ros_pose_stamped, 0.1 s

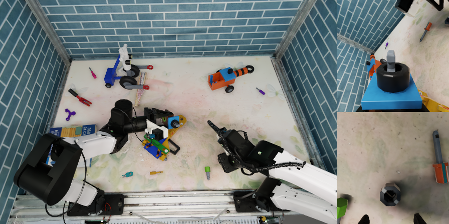R 148 -188 53, 31 11 -94, 37 -93 1, 50. L 272 28 148, 24 -94 -22, -61 3 -79, 48. Camera -100 31 833, 51 0 -86, -2 -100 -1
right_pose: {position: {x: 0.1481, y: -0.1881, z: 0.0526}, orientation: {x: -0.969, y: -0.184, z: -0.165, w: 0.025}}
right_gripper: {position: 0.0497}
left_pose: {position: {x: 0.2724, y: 0.0282, z: 0.1485}, orientation: {x: 0.331, y: -0.709, z: 0.611, w: 0.118}}
left_gripper: {position: 0.0479}

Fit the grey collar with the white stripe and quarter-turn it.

right_pose: {position: {x: 0.1571, y: -0.1838, z: 0.0363}, orientation: {x: -0.968, y: -0.178, z: -0.171, w: 0.032}}
right_gripper: {position: 0.0502}
left_pose: {position: {x: 0.2725, y: 0.0282, z: 0.1485}, orientation: {x: 0.331, y: -0.709, z: 0.611, w: 0.117}}
left_gripper: {position: 0.0339}
